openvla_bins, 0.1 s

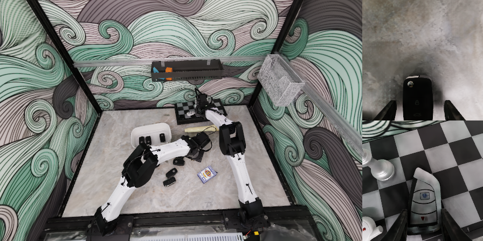R 152 -62 1091, 11 -4 99, 99 10 -11, 38. L 78 205 922, 14 35 92, 93 28 -25, 57. Camera 856, -2 -65 -76

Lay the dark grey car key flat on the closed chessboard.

128 128 128 128 128 128 137 128 128 128 128 128 128 59
